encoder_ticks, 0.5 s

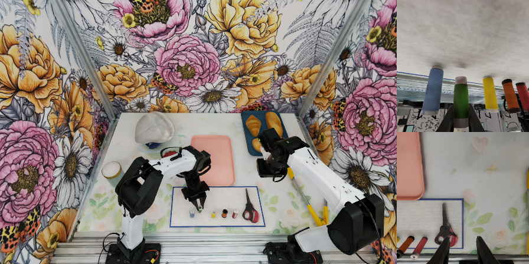R joints 20 83 72 -69 3 20, 260 -219 150, 17 0 -99, -1 -100 0, 33. L joints -41 112 77 -73 31 -59, 157 53 68, -54 -21 -81, 38 -93 -1, 18. Camera -131 53 886, 65 0 -76, 0 -100 -1
2276,2995,2862,1259,2084,2276,33,1583,3321,2927,1214,2398,1377,18

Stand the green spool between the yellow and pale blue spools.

2276,2995,2862,1259,2084,2276,34,1569,3319,2893,1253,2434,1350,14
